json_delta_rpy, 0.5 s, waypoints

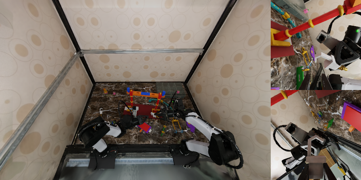R 210 -100 188, 2 94 -35, -50 -29 -81, 20. L 212 -27 158, 40 -91 -11, -32 -26 91, 16. Camera -126 71 897, 65 -2 -76, -2 -100 0

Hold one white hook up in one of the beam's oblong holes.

{"right": {"rotation": {"roll": -0.1, "pitch": 0.0, "yaw": 0.0}, "grip": 0.08}, "left": {"position": {"x": 14.1, "y": -25.0, "z": 4.1}, "rotation": {"roll": -2.1, "pitch": -1.4, "yaw": -0.1}}}
